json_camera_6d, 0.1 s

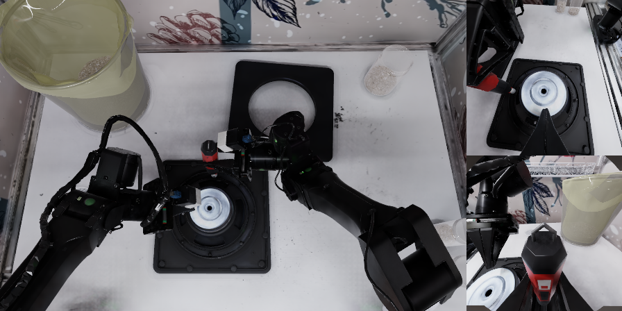R -50 2 725, -98 0 18, 6 -95 32, 32. L -95 113 716, 74 16 65, 9 94 -33, 0. Camera 848, -1 -31 -95
{"right": {"position": [-0.050, 0.002, 0.725], "rotation": [-0.173, -0.325, -0.930, 0.057, -0.946, 0.320], "gripper": 0.032}, "left": {"position": [-0.095, 0.113, 0.716], "rotation": [0.667, -0.304, -0.680, 0.089, 0.939, -0.333], "gripper": 0.000}}

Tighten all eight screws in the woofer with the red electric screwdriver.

{"right": {"position": [-0.046, 0.014, 0.752], "rotation": [-0.236, -0.410, -0.881, 0.084, -0.912, 0.402], "gripper": 0.000}, "left": {"position": [-0.095, 0.113, 0.716], "rotation": [0.667, -0.304, -0.680, 0.088, 0.939, -0.334], "gripper": 0.000}}
